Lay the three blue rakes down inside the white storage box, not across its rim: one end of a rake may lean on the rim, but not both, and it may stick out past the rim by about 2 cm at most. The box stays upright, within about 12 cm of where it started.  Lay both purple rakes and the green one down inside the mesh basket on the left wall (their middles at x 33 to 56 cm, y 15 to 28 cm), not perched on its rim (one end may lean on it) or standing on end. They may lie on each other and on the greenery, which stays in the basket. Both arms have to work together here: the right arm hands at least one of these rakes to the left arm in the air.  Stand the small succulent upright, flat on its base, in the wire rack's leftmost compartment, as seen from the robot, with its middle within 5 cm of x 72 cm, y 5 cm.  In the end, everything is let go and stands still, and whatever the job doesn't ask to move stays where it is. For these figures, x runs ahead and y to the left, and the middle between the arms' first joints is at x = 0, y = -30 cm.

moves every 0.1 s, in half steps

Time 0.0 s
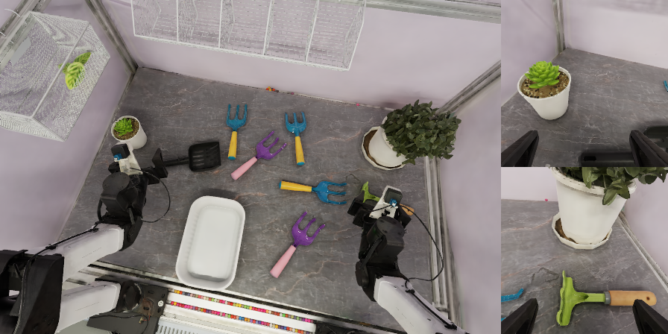C569 R594673290543541580590485459091 L419668324489531595599495513092

R487500515495496503500 L523504501494508501500
R474500530487490505500 L546506503489516504500
R450500564474482512477 L585512507477532509500
R433500590464476516477 L615508513470542512500
R416512606451472520487 L640506516464552516500
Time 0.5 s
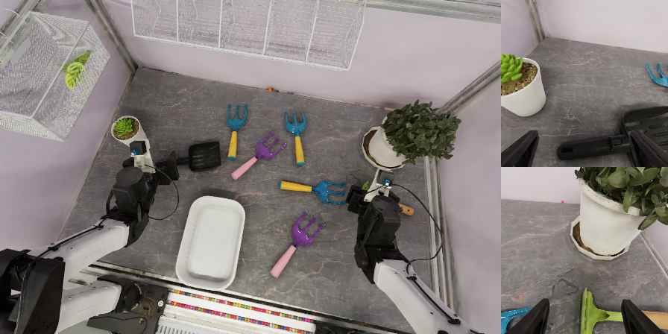C569 R587670302534549580594486468069 L433670326502541591600498498092

R405532602439472523500 L652514511459556519500
R396552587429472523500 L654528503454558522476
R390560570425474522500 L653544497448558527476
R387568548423476520500 L649556491447556530487
R388570532423478520500 L647554488447556530500
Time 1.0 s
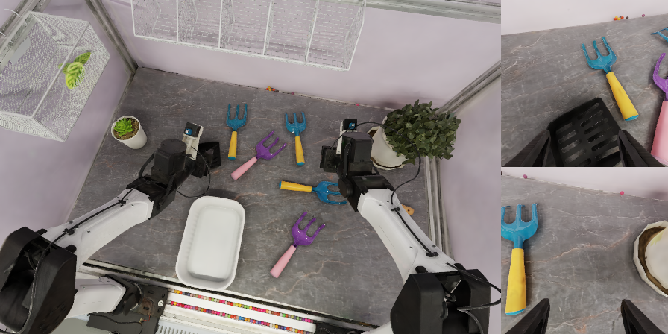C569 R565672328513575565599491491068 L465672330527562574593505462069

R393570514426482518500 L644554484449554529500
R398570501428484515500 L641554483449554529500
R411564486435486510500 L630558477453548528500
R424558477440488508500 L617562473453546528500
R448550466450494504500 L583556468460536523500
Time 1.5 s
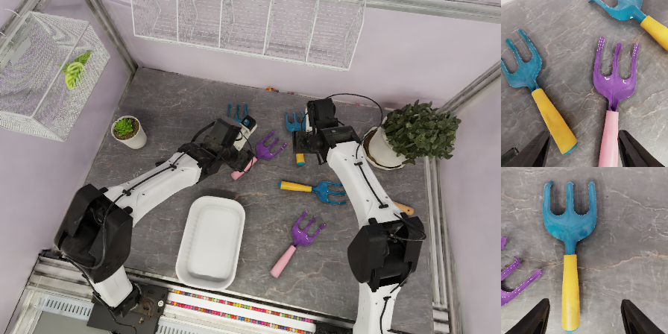C569 R546680338500592540600498504068 L495680332535581546576504435069

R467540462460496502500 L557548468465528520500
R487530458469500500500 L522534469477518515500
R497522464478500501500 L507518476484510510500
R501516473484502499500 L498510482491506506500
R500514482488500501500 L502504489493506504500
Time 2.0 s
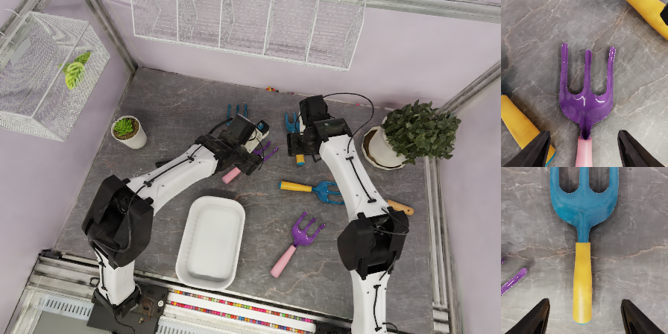C569 R543683335499596530600499506068 L500685329533588535571502429069

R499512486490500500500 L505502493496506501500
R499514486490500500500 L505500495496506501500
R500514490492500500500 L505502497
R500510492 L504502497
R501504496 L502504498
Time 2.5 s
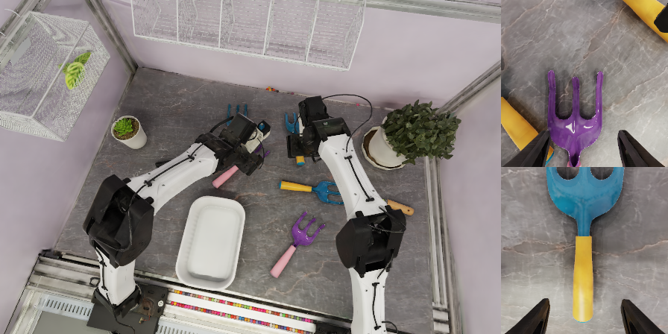C569 R543684333499597525600499506068 L500685328533589533569501428069

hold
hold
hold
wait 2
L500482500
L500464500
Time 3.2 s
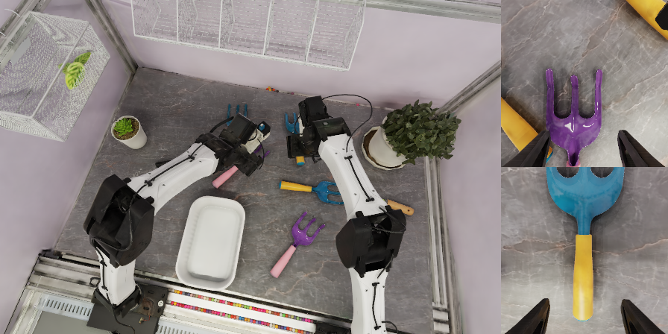C569 R543684333499597525600500506068 L500685328533589532569500427069

L483460485510498508485
L464462473519498514485
L442480455527498523492
L434486457534498526500
L444488477537498521500
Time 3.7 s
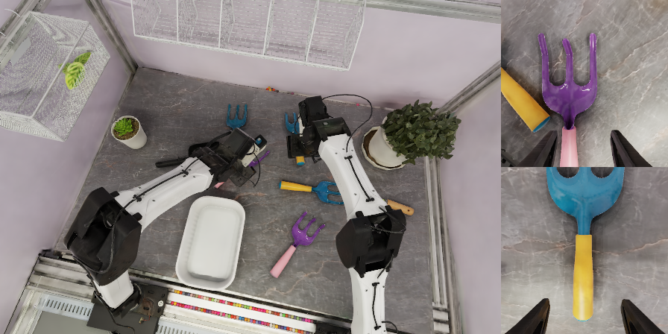C569 R543684333499597525600500506068 L493686318523590536566513426055

L456490493534496517500
L473484510528496508500
L483474516523496503500
L492466518518496498500
L493466514514496497500
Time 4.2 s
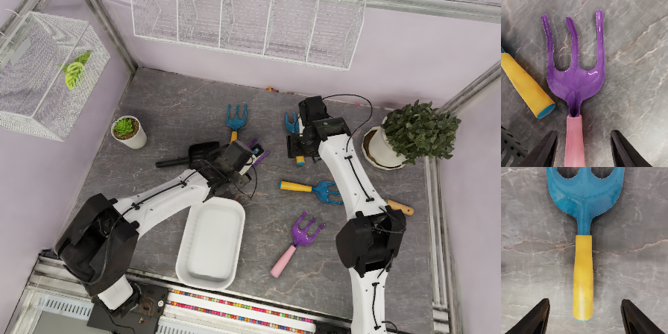C569 R543684333499597525600500506068 L490688317518588544564524427055

L492470510512496498500
L491472508510496498500
L491476506508496498500
L495486505506498499500
L494498501
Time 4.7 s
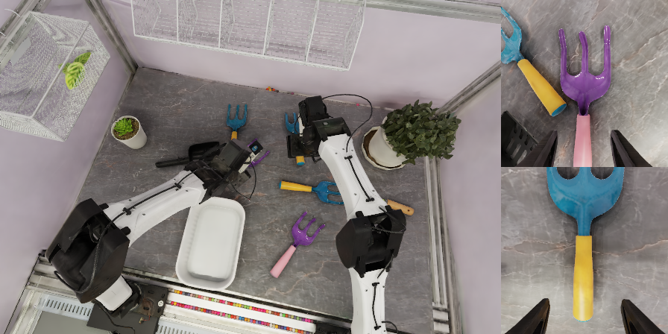C569 R543684333499597525600500506068 L489683319518585549566526429055

L496506499
L498506498
hold
hold
L495516503
L487532505
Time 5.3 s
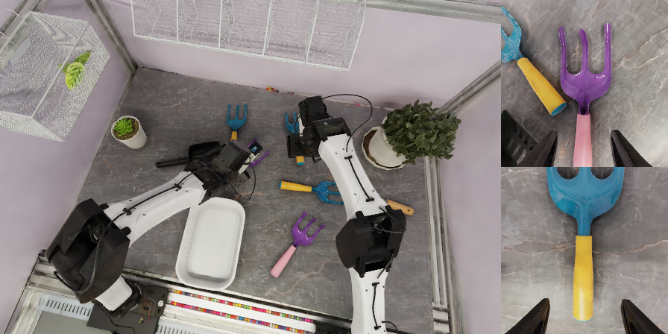C569 R543684333499597525600500506068 L489684318518585549566527429055

L485548507
L484560512498502500500
L491554514498502498484
L496552509498502498484
L499544504496502501490
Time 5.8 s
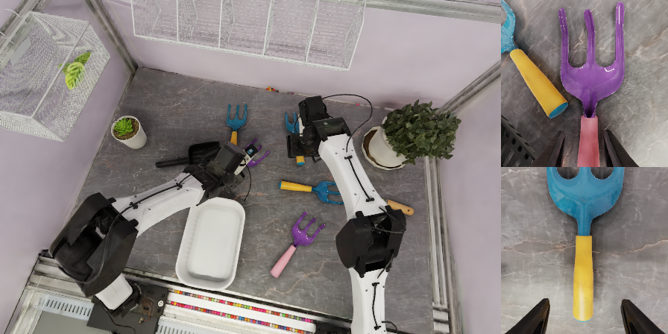C569 R543684333499597525600500506068 L486690320518584551566528430039

L500540502
L500534502
L498530500
L498528498
L497528496494502499500
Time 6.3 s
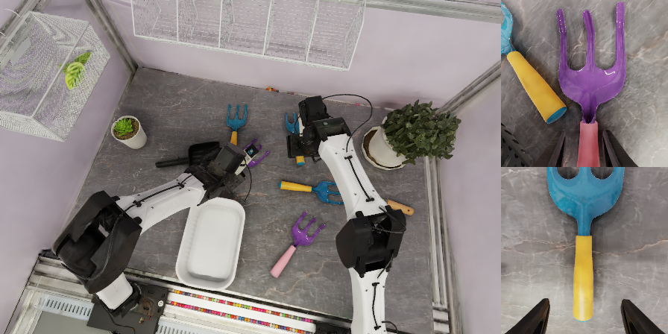C569 R543684333499597525600500506068 L486691321519584551565529430039

L497528496494502499500
L497526495
L499516496496500501462
L499510494496500501462
L499504494496500503482
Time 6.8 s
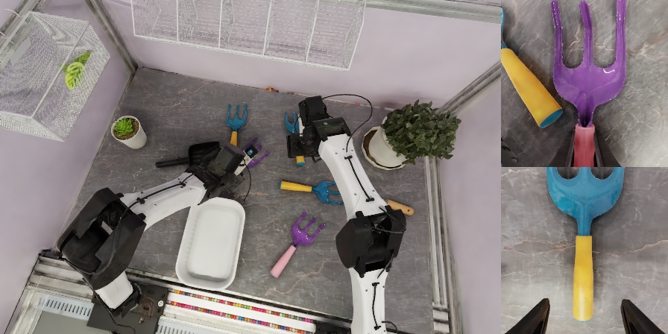C569 R543684333499597525600500506068 L486694321519584550565527429019

L499504494496500503482
L502480489496500503482
L505456485
L497424484498498500490
L487394486500496498490
L464356495506492491490
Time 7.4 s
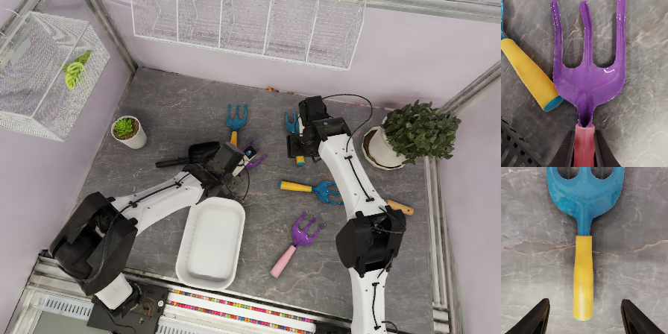C569 R543684333499597525600500506068 L484689318516587546564526428019

L451326512513490483490
L435308522516486478490
L426306526516484478490
L424310518514486481490
L426316509513490483490
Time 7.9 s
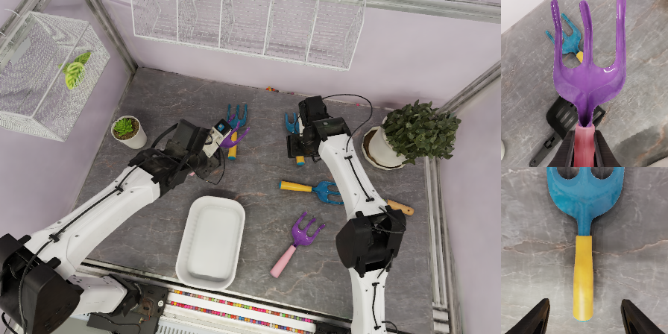C569 R543684333499597525600500506068 L470659323520582554574523437019

L423320504513490485490
L420320500513490485490
L418322499516488487490
L415322495516488487490
L412324492518488488490
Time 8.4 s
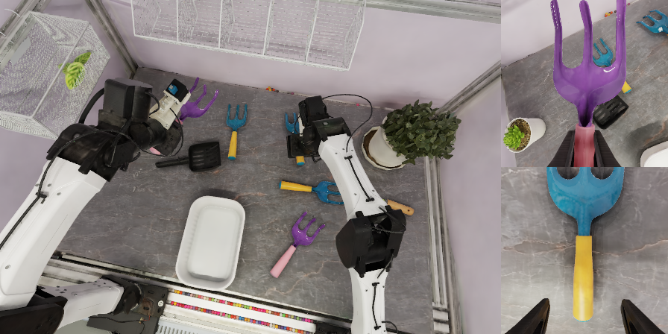C569 R543684333499597525600500506068 L453630328520576562583521448019

L410326488518488488490
L407330485518486490490
L406334483518486490490
L405348483519486492490
L403366486515484493490
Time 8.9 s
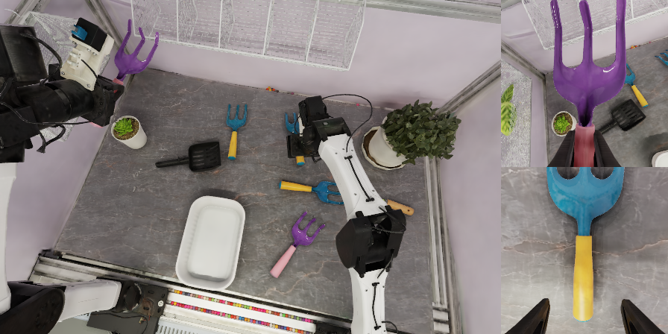C569 R543684333499597525600500506068 L431598330515565575590522463019

L403382484520484496490
L405388483528484496490
L395400485531482500490
L383396498535480501490
L372418521536480505490
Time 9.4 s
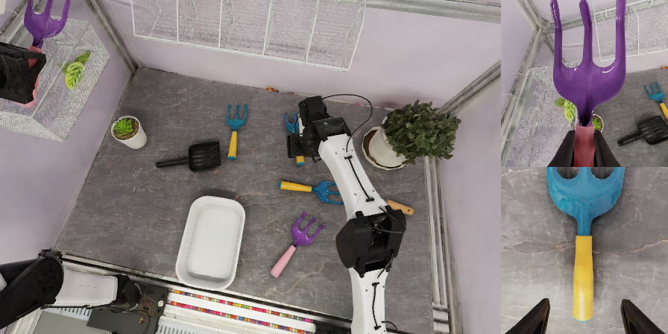C569 R543684333499597525600500506068 L405580331501553585596524484019

L367448536534480505490
L382490549522488506490
L397506563517492505490
L426506558513498503490
L451502547511502504490
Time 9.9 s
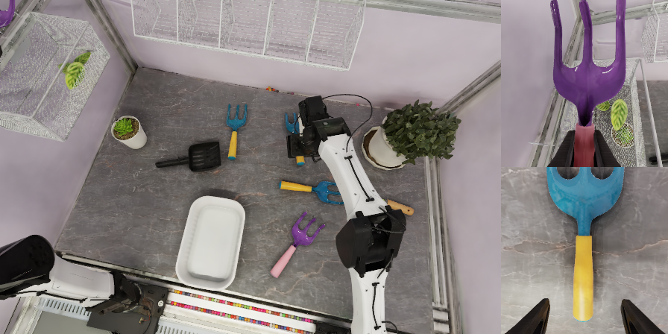C569 R543684333499597525600500506068 L380587341491551585597524496019

L479480525513504505490
L497456507518504507490
L507440496520504508490
L509440494520504508490
L509444492518504507490
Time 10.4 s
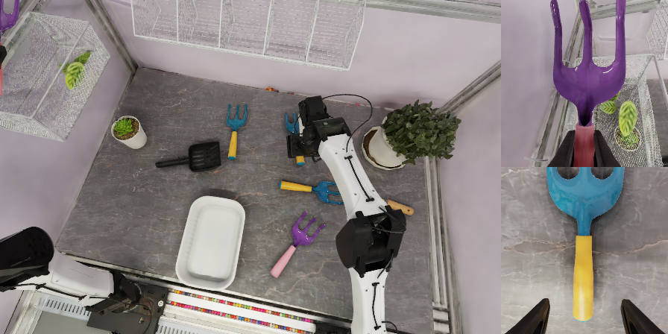C569 R543684333499597525600500506068 L378590344492552585597523495019

L509446492518502507490
L508448490516502507490
L508454488513500505490
L508462488509500504490
L506476491505500503490
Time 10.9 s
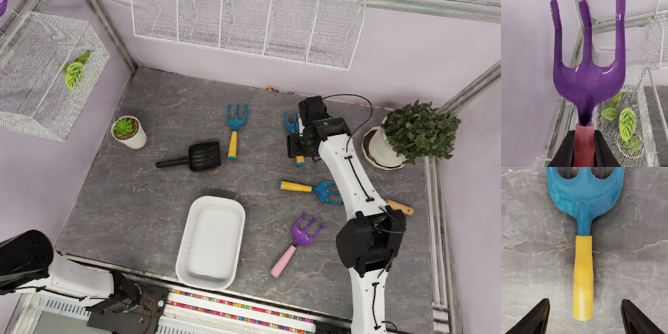C569 R543684333499597525600500506068 L379583343491545589596526496019

L504494497
L500512500
L498516502
L499518504
L498516502
L499516504
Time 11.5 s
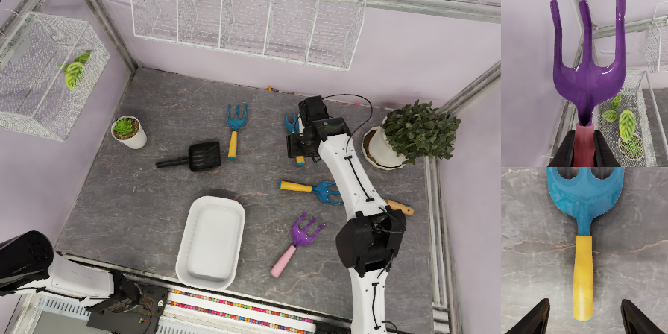C569 R543684333499597525600500506068 L379581342491544589596527496019

L499514504
L499512504
L499510504
L497508505
L497508505
R498518498 L494522509494500501490
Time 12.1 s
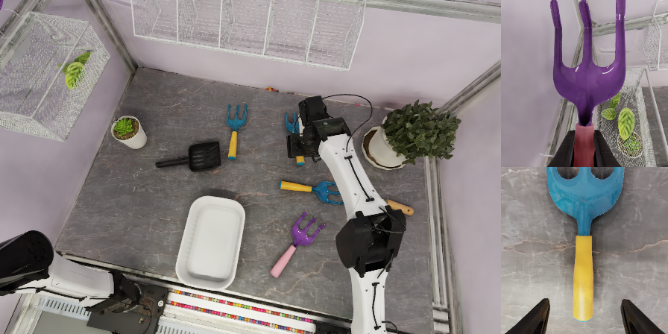C569 R543684333499597525600500506068 L379582342491545589596526496019

R498534498500502502500 L493534514488500502490
R497550496 L493552514480498504490
R497556495 L493564508475496505490
R496538501 L496574499469498509490
R495526503 L501580494468498511490
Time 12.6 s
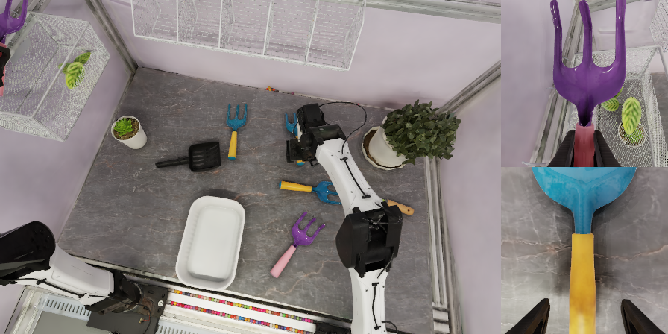C569 R543692333499597525600500505068 L378593344490556582596528493019

R496524503 L498588492464500512490
R497526496 L498600492460500513490
R497522495 L496602493458502513490
R496518493 L496606491456502513490
R497514495 L496594491462502512490
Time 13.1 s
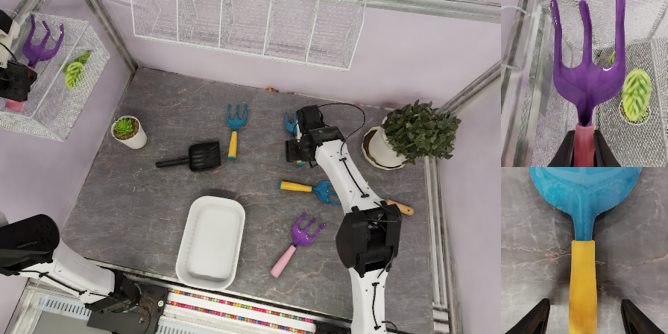C569 R543693334499596527600500505068 L378610344487573568593532484019

R498514492 L496580489466502511490
R498514490496502501460 L498552488477500509520
R498514490496502501460 L496528491487500505520
R498512492496500501460 L498514490493500504517
R497506495498500500471 L498510492
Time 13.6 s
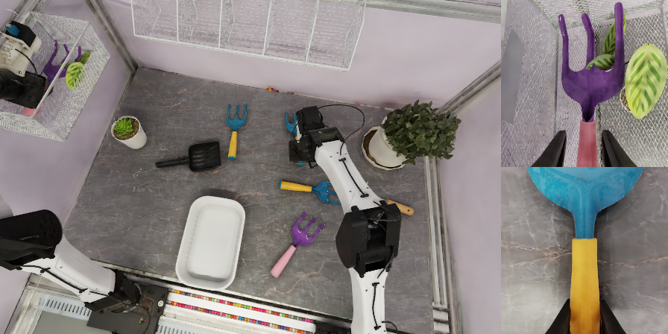C569 R543694333498597526600500505024 L378617344485579560592533479038

R499504496498500500477 L498486492505496497500
R499502496500500500477 L499462494514494491500
R499478494500500500477 L501418496534492485500
R499454494 L505376497551492479500
R479432478498502500490 L507340496563492477500
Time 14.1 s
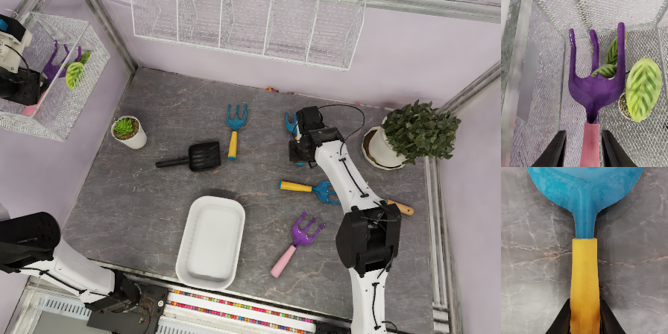C569 R543694333498597526600501504024 L378612344488573567594530484038

R462410463498506500490 L516322497568494473500
R427400436498510500490 L563350516556506476500
R402390412500512502490 L605382533545516480500
R392386396502516502490 L640424536529524482500
R394386393506520501490 L666448533517528482500
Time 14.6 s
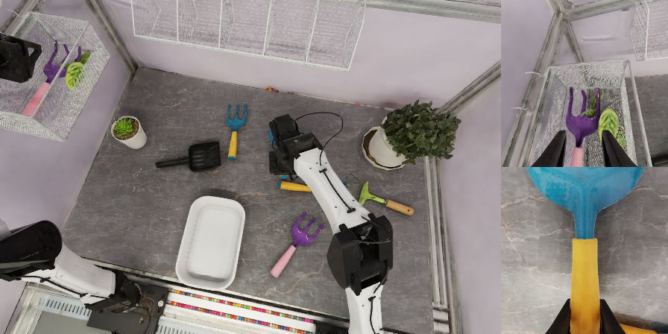C569 R524686317498598518600501502024 L392593350500555584596523485038

R408394393508524500490 L655476496509522484500
R422404390508526498490 L634498466505516485500
R431410384508524498490 L607530435499508486540
R432410381510524498490 L588522422508504488540
R433414377510522498490 L576522413514502489535
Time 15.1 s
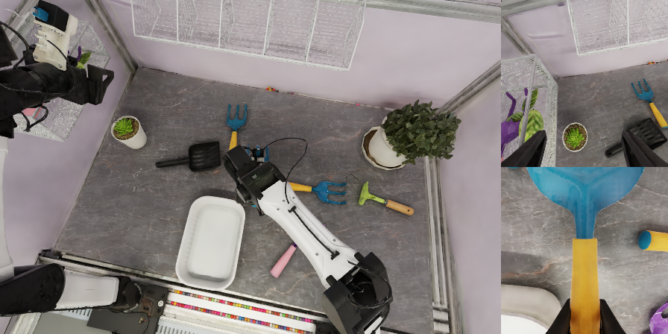C569 R503676291501599517600500495024 L419603341516559579594514470080

R433416377512520498490 L572528407518502490515
R435430375512518498490 L558550414516498488508
R437442374514518497490 L543568424516494488500
R437460376514518499490 L511590453516484487500
R437472383516518499490 L488606474514478487500
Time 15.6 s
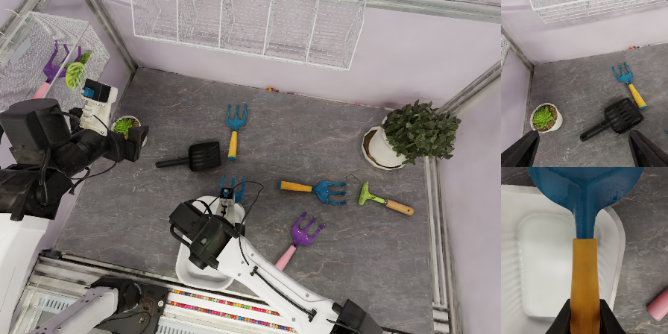C569 R484673263504598518600498492024 L430624321520558579594510469090

R437484395516518501490 L462608504516470487500
R440494408517518503490 L448602523518464486500
R456502436516516501490 L431592539520460488500
R467510462514516499490 L418586550522458489500
R484502491514514499490 L411584562522458489500
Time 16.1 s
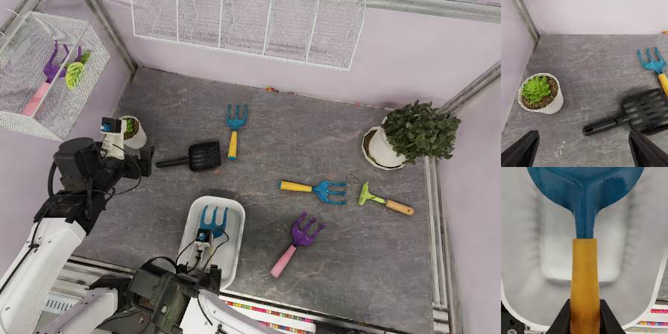C569 R472676242504598521599498489024 L420654322507559580599505488090

R495488513512512499490 L410588566520458490500
R501474524513508501490 L412576566521460492500
R501472524513504501490 L415566563523462493500
R503474522512504499490 L429540554525470495500
R505474522512504499490 L442522543523474495500
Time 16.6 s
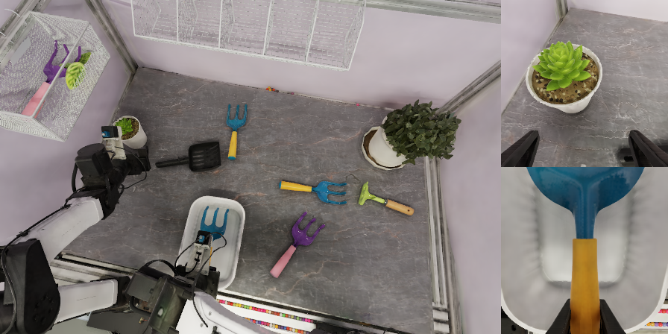C569 R471676242505597524599499485024 L405676331492559581600501509090

R504478518510502500490 L463494530522482497500
R506486511 L476480521518488498500
R508490507 L486478511514492499500
R505490503 L489486506508494498500
R502492502 L488492502505494497500
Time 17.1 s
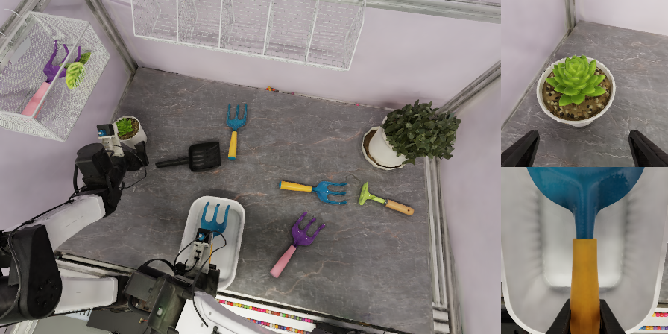C569 R472675244506596527599498484024 L403675334489553584599501512090

R500492500 L490496500504494497500
R498494498 L490496500504494497500
R498494498 L494500499
R498494498 L497502496
R498494498 L499504496
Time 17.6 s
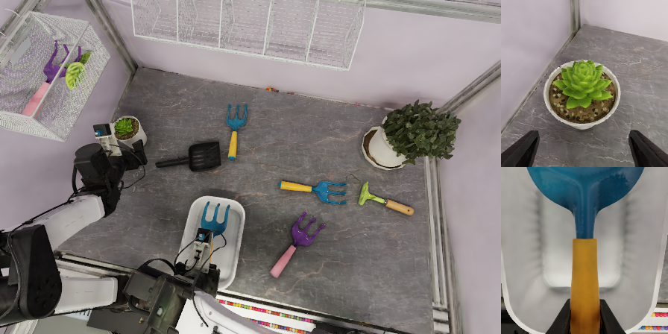C569 R472675244506596527599498484024 L402674335487551585599499515090

R498494498 L500504498
R498494498
R500494498
R500494498
R498496498
R500498498
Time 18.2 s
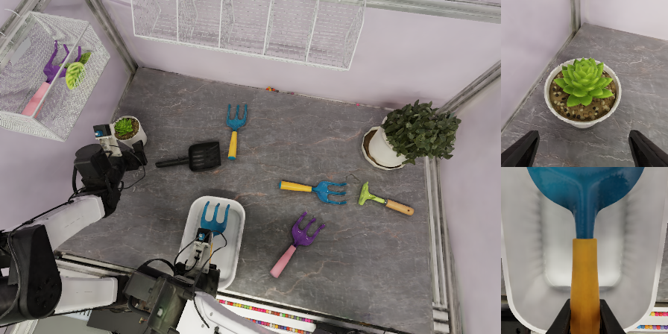C569 R472674244505596527599499484024 L402675334487551585599499515090

hold
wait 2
R491502504498506500490 L496504509
R481504508498514500490 L492508518
R472508512500520502490 L491510526
R470530514498526498490 L491502537
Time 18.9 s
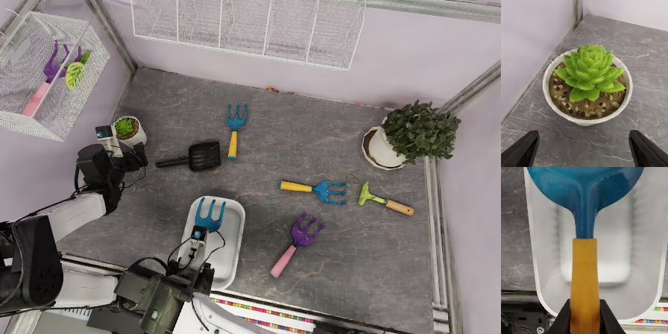C569 R467668246500596529598506480024 L400679335487554583599499517090

R488572509496522489490 L493492544507502503500
R501596504495518485490 L495490546509502502500
R508604500495512487490 L497494544507502503500
R509606502496508491490 L496496540507502503500
R505604503498506492490 L498490531507502503500
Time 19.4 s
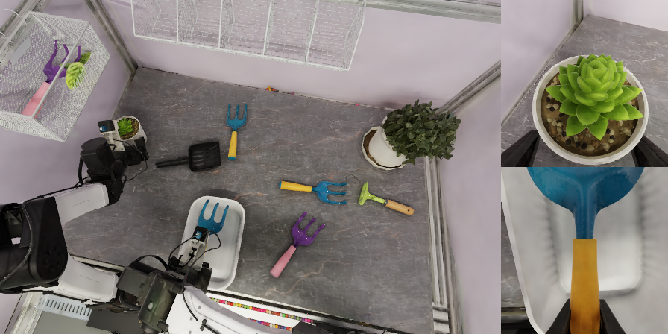C569 R466678246505596528596503473024 L399682341487554583599499517090

R501600504498504492490 L501486522507502503500
R499582504499504494515 L501482516507502503500
R501566504499504494515 L501482516505502503500
R505552503498504492514 L503482514
R506548501496504493500 L503484514
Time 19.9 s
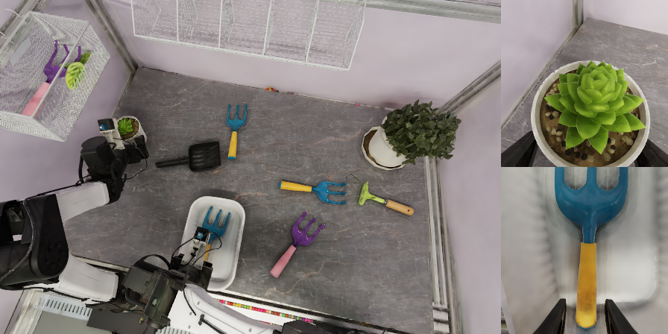C569 R465684247504596528596505472038 L399681342486552584599499517090

R510524500496504491500 L504488509
R512502499496504491500 L503494505
R522460499499500496500 L502500502
R533424499501496504500
R557398500506492517500
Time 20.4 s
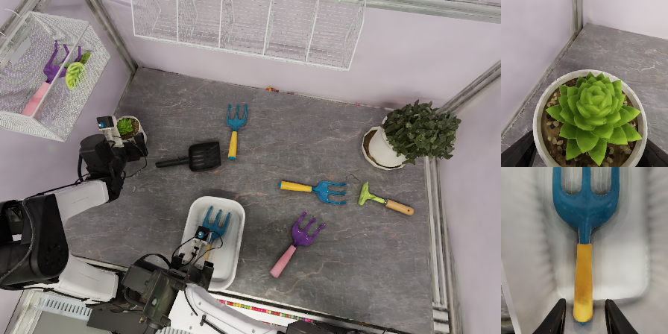C569 R468679247504596528596504472038 L399679343486551585599500516090

R574374501510486529500
R565390497512484530500
R534418497512484528500
R505468495508486517500
R495504497501490506500
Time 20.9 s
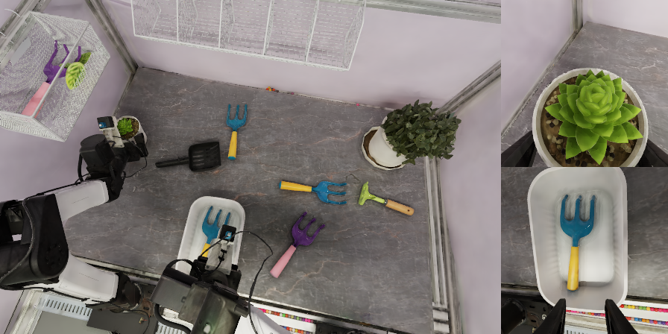C569 R479660247487593535595522478038 L399680343486552585599500516090

R491516496498492500500
R491512496498494500500
R493510495498494500500
R493512495
R495510495
